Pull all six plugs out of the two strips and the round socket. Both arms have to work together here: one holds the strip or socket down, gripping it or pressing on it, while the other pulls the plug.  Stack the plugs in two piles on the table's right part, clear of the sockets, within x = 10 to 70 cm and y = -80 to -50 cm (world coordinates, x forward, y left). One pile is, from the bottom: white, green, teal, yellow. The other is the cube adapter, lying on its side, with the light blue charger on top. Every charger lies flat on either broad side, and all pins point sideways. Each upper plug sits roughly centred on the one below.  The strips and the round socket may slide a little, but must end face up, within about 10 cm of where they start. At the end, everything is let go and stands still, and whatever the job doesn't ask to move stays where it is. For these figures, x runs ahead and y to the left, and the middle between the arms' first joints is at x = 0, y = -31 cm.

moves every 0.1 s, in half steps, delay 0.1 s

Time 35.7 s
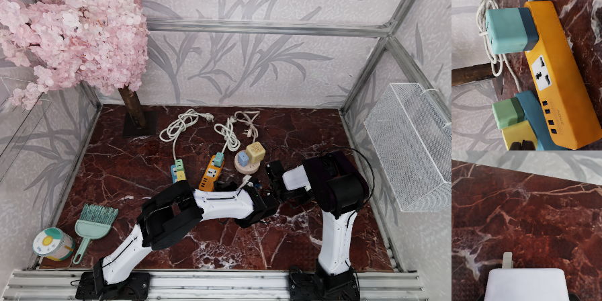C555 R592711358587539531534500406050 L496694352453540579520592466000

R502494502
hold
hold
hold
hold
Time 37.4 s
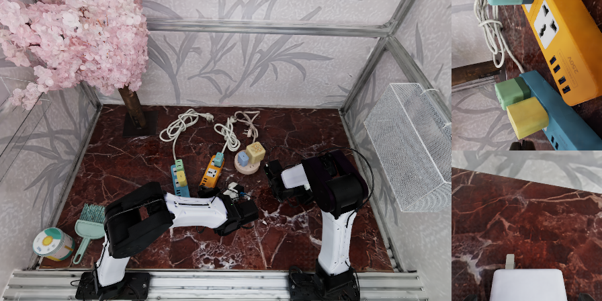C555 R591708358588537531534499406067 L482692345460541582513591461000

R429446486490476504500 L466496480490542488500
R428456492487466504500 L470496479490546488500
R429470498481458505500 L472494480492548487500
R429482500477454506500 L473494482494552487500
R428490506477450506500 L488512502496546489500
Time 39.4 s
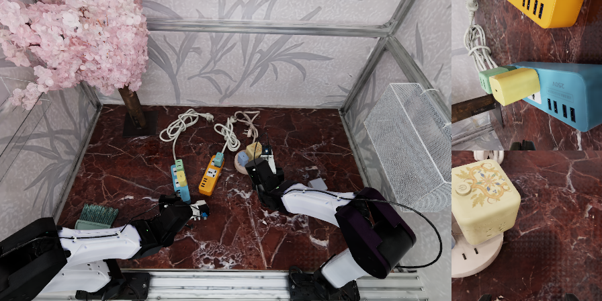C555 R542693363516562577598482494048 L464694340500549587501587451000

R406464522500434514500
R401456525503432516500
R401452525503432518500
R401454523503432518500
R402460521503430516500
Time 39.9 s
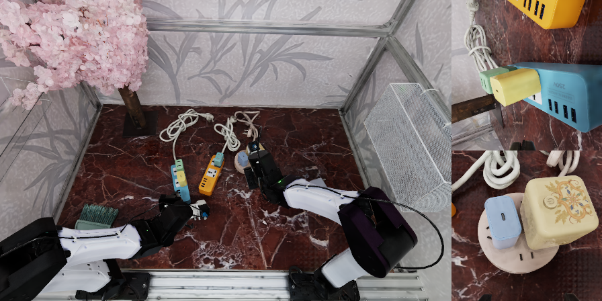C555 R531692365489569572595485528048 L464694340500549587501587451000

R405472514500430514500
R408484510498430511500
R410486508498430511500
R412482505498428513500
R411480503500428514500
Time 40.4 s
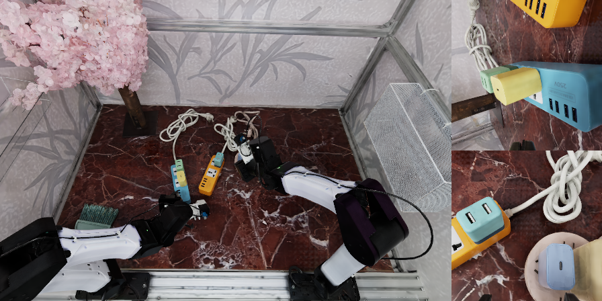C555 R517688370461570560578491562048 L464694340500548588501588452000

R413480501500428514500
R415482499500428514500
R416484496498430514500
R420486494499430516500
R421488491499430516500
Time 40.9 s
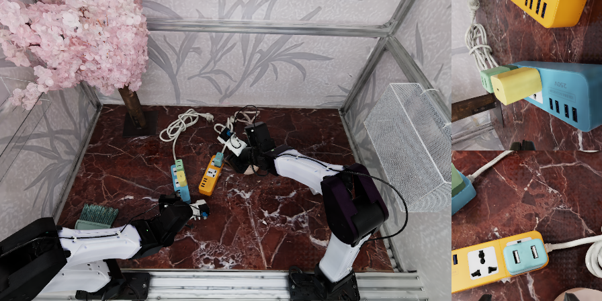C555 R505686373440569540552496585048 L463694340500548588501588452000

R423492489499430516500
R423494487499430518500
R424496483497430519500
R425500478496430521500
R425502475496430523500
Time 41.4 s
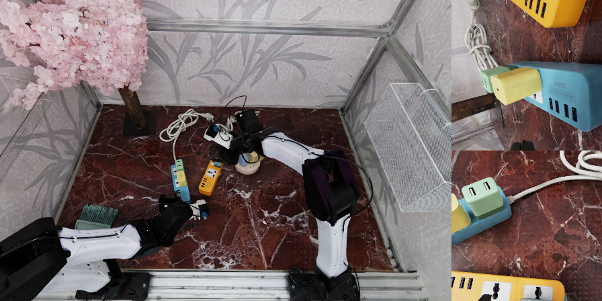C555 R492686376427566516520499598048 L463694340500548588501588452000

R423508469494432523500
R429510466494438523500
R439510462494446521500
R448508456493458519500
R454506457493468517500
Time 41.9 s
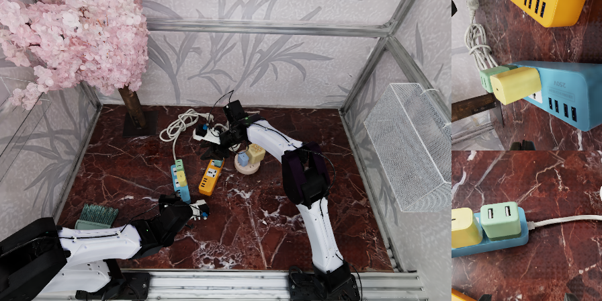C555 R482689377422562492490499599048 L463694340500548587501587452000

R459504462493476517500
R460502470495480517500
R463504476495482515500
R464504478495484515500
R464504478495484515500
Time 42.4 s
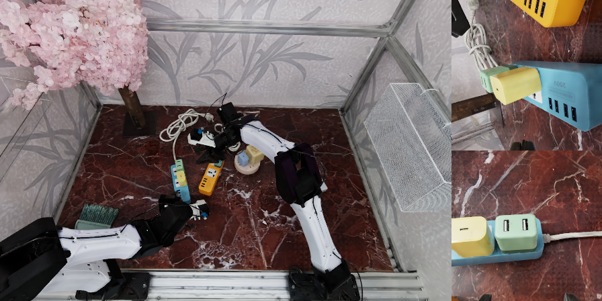C555 R478691375422561485482500598048 L463694340500548587501587452000

R466504478495486515500
R470500479495486515500
R474498480495488515500
R479494483496488515500
R479494483496488515500
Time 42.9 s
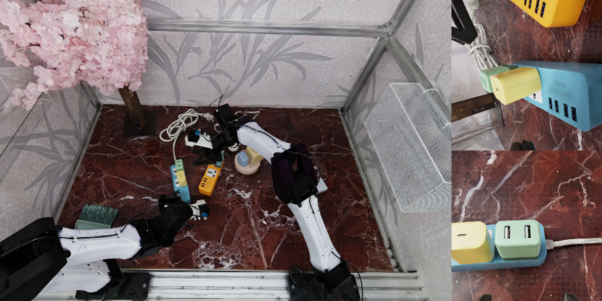C555 R475693374422560483479501598048 L463694340500548587501587452000

R479494483496488515500
R481494483495490515500
R483496485494490513500
R486496488496492511500
R491496493499496506500
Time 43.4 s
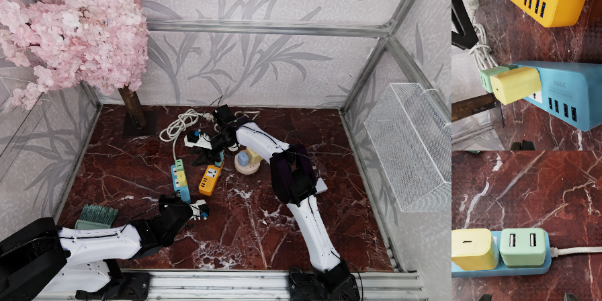C555 R474693372420557480476501597048 L463694340500548587501587452000

R495494497
R498492500
R502494500
R502496500
hold
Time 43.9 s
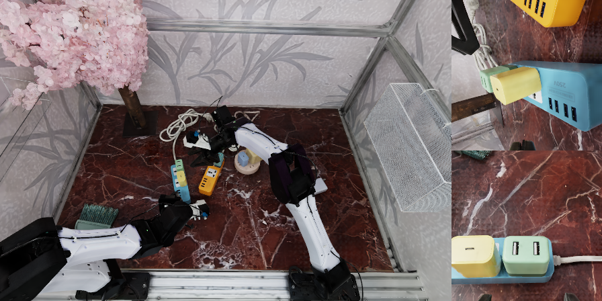C555 R473692372419555478475501597048 L463694340500548587501587452000

R504498499
R504498499
R502498500
R502494502
R502492502
R500492502
R486502498 L502508514
R471512497 L505518528
R460520493 L507528537
R458528493 L509530541
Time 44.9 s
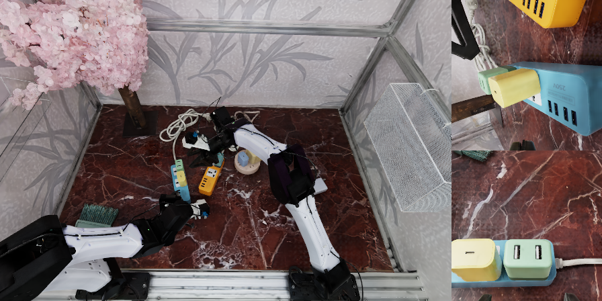C555 R471693371419554478474501597048 L463696342499549587500587451000

R463534498 L515518538
R479536506 L517506529503504493500
R483544509497504496500 L517502526505504493500
R486546511497504496500 L514504522503502495500
R483550507497504496500 L509512519
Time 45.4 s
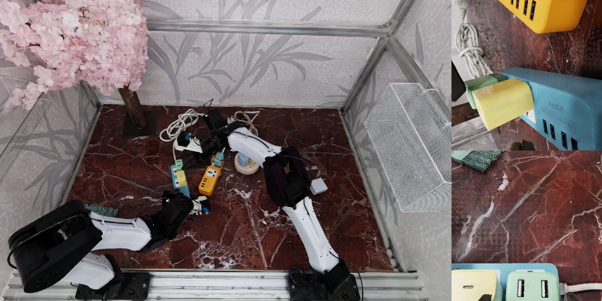C555 R465692369418553478473499596048 L463700346498550587500587450000

R481546505 L507514519
R478542504 L505512519
R480546503 L505512519
R484548503497502494500 L507508517
R488544502497502494500 L508506513
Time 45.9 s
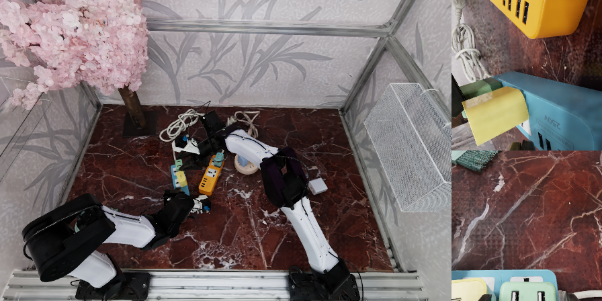C555 R463694369418553479474499597048 L464702348498550587500587450000

R492538503497502494500 L508502511
R494534503497502494500 L506502509
R494534503 L503504508
R494534503 L503504506
R496532501 L503504506
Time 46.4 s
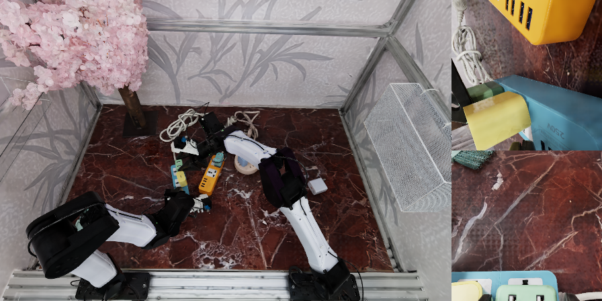C555 R462696369418553479475499597048 L464703349499549587501587451000

R498522500 L503502504
R500508500
hold
hold
hold
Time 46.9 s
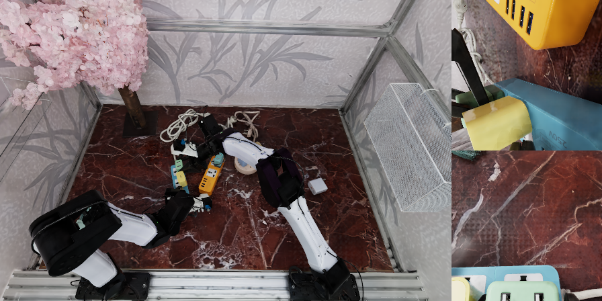C555 R462700369419555479476501597048 L465703350499549587501587451000

hold
R498498500500498502479 L497520492496502503500
R498498500500498502479 L496538487492504503500
R500498500500500502487 L489560471481508509500
R502498502500500500487 L483572458474512513500
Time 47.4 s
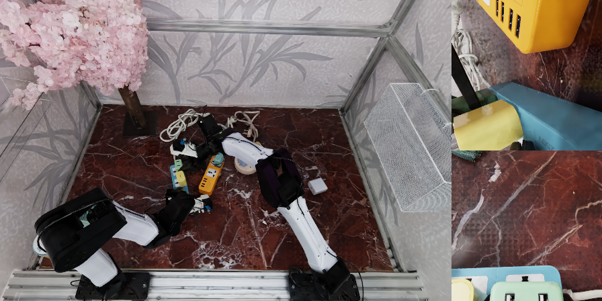C555 R461700369419555479475501597041 L465705350500550587500587450000

R498468500501498508487 L483562460476510512500
R494438499504494513490 L483560460476510512500
R494440499504494513490 L483560460476510514500
R489412498505492519490 L481560461474510515500
R487388496508490523490 L481562461474510515500
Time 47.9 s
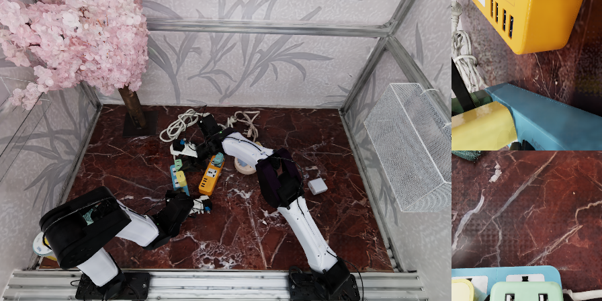C555 R461700369419555479475501597041 L465706350501549587501587451000

R485384496508490525490 L481562461474510515500
R485388496506492525490 L483558462474508515500
R485390496504492526490 L481560463474508517500
R483390497504492526490 L481560463474508517500
R483390497504492526490 L481560463474508517500
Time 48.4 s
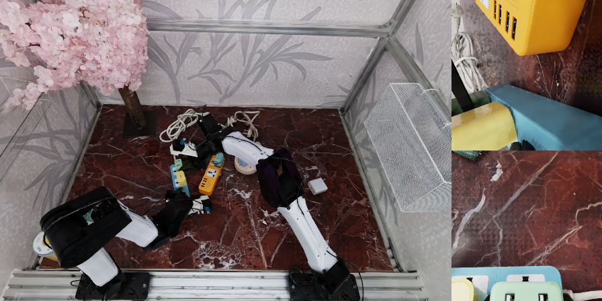C555 R461699369420556478474500597041 L465706350502548587502587452000

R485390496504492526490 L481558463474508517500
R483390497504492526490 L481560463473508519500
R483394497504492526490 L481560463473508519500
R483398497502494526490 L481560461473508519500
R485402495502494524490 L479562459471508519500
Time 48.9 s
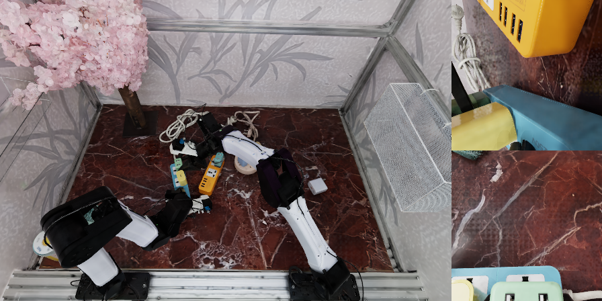C555 R461698369420556479473499596041 L466705350503547588503588453000

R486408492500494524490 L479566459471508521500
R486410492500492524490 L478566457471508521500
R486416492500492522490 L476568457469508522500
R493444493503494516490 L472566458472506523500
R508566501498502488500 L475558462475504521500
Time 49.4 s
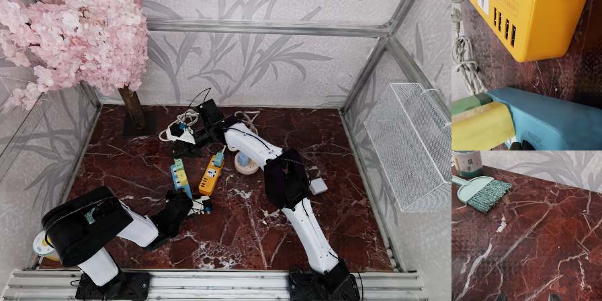C555 R457669368411538476470487594028 L466706350504548587502587452000

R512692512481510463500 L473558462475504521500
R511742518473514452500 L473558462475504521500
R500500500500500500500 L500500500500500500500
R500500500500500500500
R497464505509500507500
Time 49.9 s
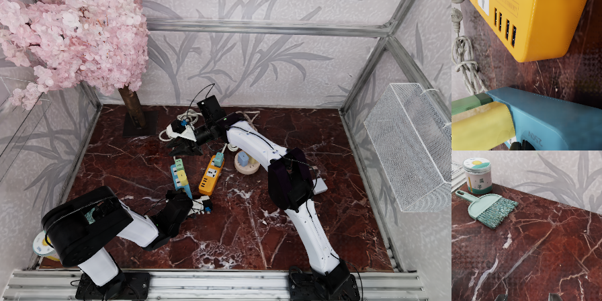C555 R458668365411535472466489594028 L466706350504548587502587452000

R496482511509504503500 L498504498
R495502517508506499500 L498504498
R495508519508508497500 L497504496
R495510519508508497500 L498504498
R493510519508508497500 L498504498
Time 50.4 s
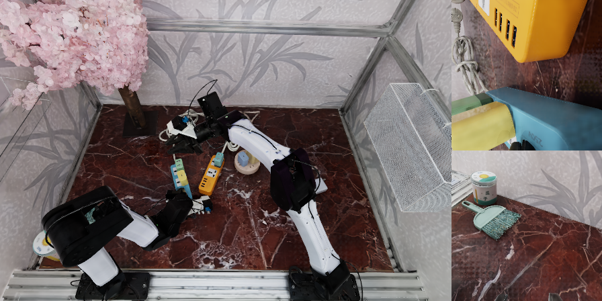C555 R458663364410531470464487593028 L466706350504548587502587452000

R495510519508508497500 L498504498
R497512517505508495500 L498504498
R496510515503506495500 L498504498
R498508511 L498504498
R499508506 L498504498
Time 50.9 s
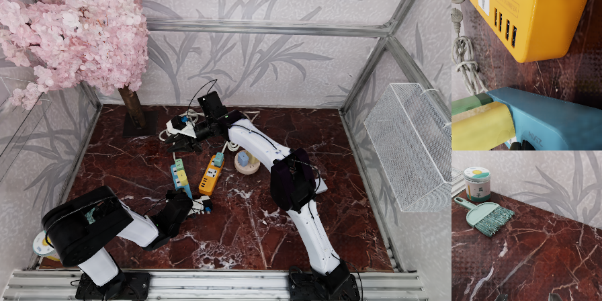C555 R458662366409533474467483593028 L466706350504548587502587452000

R500516502 L498504498
R500520498495500497500 L498504498
R500520498495500497500 L498504498
R500520498495500497500
R502518498 L501496504498496502500
R502518498 L500480512501486506500
